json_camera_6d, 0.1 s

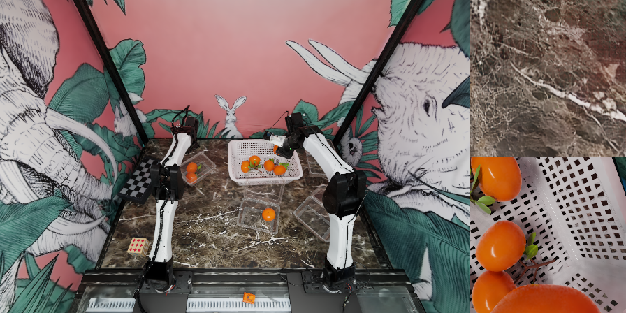R 216 -31 953, -20 21 96, 41 -87 28, 47. L -267 -30 1054, -37 26 89, 73 -50 46, 79. Camera 882, 1 -64 -77
{"right": {"position": [0.216, -0.031, 0.953], "rotation": [-0.890, -0.449, -0.083, 0.413, -0.868, 0.275], "gripper": 0.047}, "left": {"position": [-0.267, -0.030, 1.054], "rotation": [-0.567, -0.824, 0.004, 0.734, -0.503, 0.457], "gripper": 0.079}}

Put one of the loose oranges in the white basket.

{"right": {"position": [0.224, -0.026, 1.010], "rotation": [-0.885, -0.452, -0.115, 0.413, -0.874, 0.255], "gripper": 0.042}, "left": {"position": [-0.267, -0.030, 1.054], "rotation": [-0.567, -0.824, 0.003, 0.733, -0.503, 0.458], "gripper": 0.080}}
